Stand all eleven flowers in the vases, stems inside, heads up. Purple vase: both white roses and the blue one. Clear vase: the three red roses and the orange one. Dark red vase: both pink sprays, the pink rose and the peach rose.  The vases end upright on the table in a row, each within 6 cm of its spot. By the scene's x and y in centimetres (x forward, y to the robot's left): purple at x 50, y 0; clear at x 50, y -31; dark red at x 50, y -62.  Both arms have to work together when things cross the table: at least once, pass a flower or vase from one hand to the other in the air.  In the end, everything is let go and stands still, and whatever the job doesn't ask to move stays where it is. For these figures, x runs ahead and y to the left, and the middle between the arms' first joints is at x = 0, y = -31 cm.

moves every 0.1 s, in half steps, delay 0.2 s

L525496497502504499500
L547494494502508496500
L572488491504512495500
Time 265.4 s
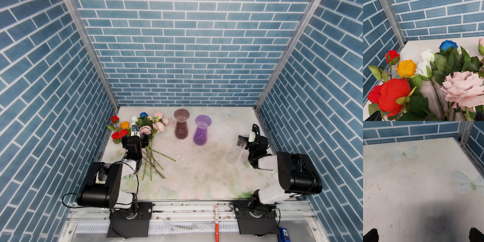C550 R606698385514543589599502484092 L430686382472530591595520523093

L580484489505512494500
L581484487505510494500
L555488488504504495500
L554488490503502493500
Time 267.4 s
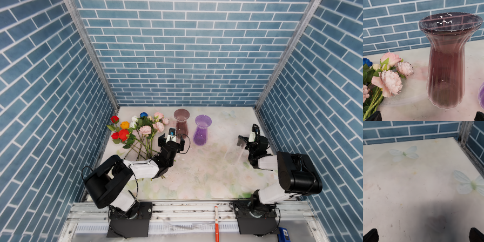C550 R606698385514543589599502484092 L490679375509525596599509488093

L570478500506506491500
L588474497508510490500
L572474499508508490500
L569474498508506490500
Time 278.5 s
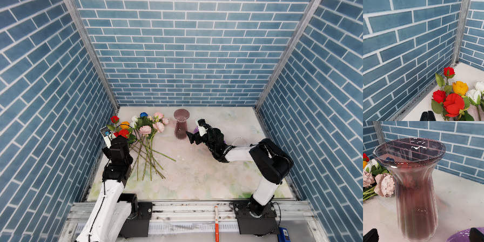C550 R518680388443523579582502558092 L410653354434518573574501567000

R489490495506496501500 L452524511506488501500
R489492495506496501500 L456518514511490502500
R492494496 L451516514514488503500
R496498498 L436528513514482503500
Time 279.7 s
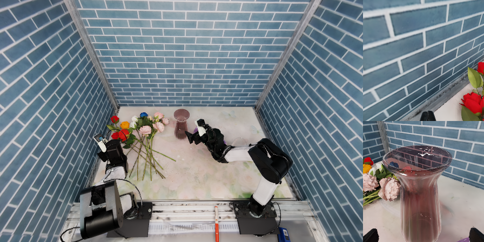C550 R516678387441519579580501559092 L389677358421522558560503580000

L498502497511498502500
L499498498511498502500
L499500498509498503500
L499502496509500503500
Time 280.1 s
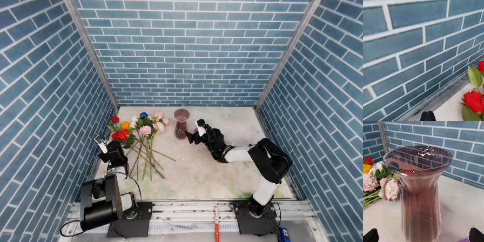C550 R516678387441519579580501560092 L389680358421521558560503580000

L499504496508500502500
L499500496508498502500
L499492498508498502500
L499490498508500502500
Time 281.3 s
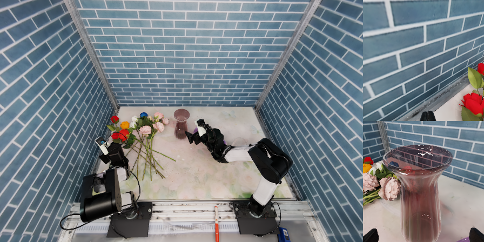C550 R516678387441519579580501560092 L389681358421517559559500580000

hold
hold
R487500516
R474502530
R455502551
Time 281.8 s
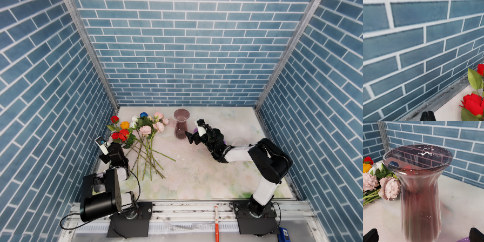C550 R516679387441519579580501560092 L389681358421517559559500580000

R447498561
R458494548
R465496541
R471498535
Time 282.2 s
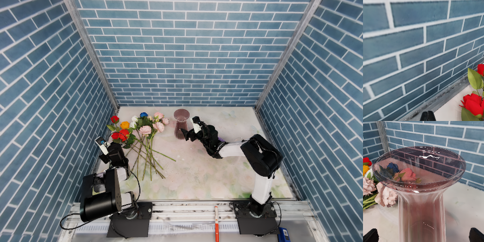C550 R509680395441519578580501560092 L389681358421517559559500580000

R469498539
R472500534
R483500524
R486498519
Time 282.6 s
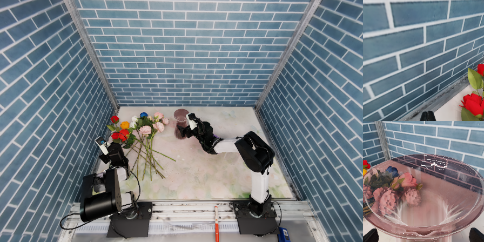C550 R504680400441519578580501560092 L389681358421517559559500580000

R489498520
R486496522
R486498522
R488498521
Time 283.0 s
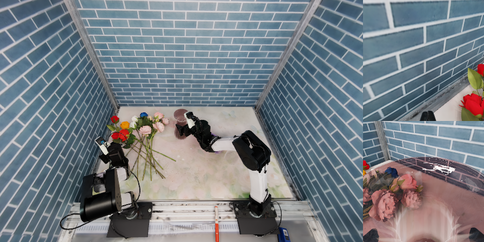C550 R502681403440520578580501561092 L389681358421517559559500580000

R488498521
R491496516
R495496513
R498496508
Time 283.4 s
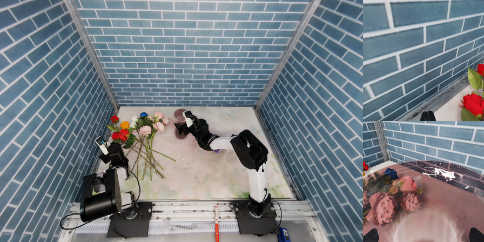C550 R500681405440520578579501561092 L389681358421517559559500580000

R498496508
R498496508
R498494508
R500496507
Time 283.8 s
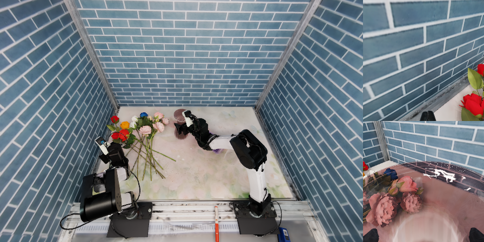C550 R500681405440520578580501561092 L389681358421517559559500580000

R501496504
hold
hold
hold
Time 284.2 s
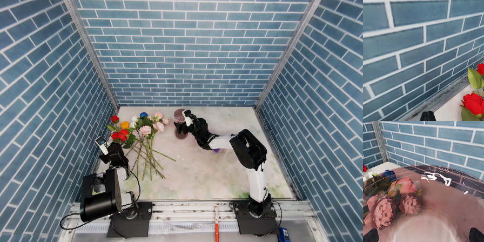C550 R499680406441519578580501560092 L389681358421517559559500580000

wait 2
R500500500501500502460
R500500500501500502460
R500500500501500502460
R500500500501500502460
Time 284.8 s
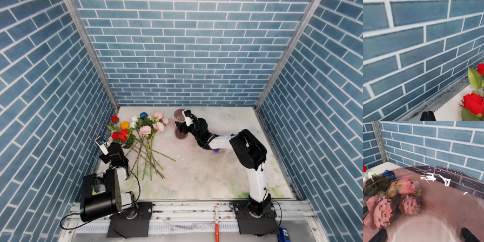C550 R499680406441519578580501560072 L389681358421517559559500580000

R500500500501500502460
R500500500500500500460
R501478502
R503456501
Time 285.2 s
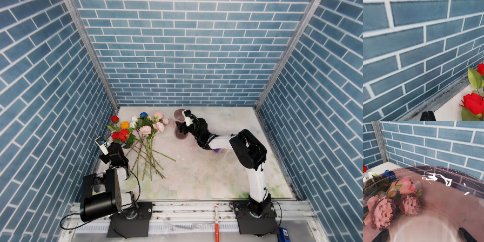C550 R499680406441519578580501560069 L389681358421517559559500580000

R506414513
R512372524
R521338544504502502490
R522342536510502508490
R522346524519500514490
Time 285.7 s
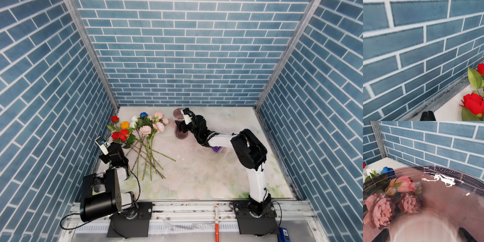C550 R499680408442527577580501560069 L389681358421517559559500580000

R510350508525498519490
R500346500529496521490
R497344499532496522490
R496344501532496522490
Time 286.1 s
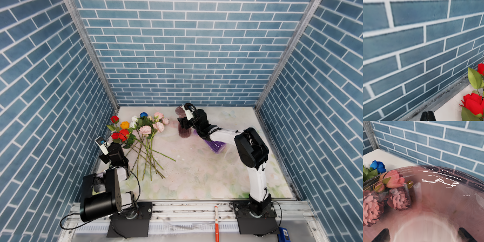C550 R503680412446536576582501557069 L389681358421517559559500580000

R496346501532496522490
R494354502532498522490
R507340527528500519490
R535348547522502514490
